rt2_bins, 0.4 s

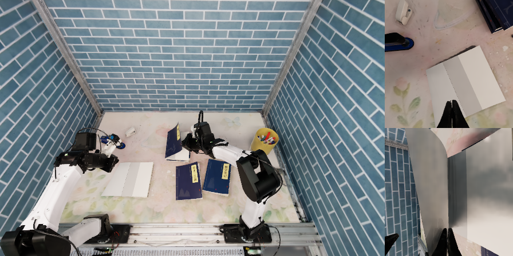R 389 -12 129, 39 73 -56, -1 -61 -79, 3. L 265 280 174, 47 -22 -85, -43 -90 0, 0. Camera -134 -58 887, 64 -1 -77, -1 -100 1

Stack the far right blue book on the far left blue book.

0 128 128 120 129 128 128 255 128 128 128 128 128 128 255
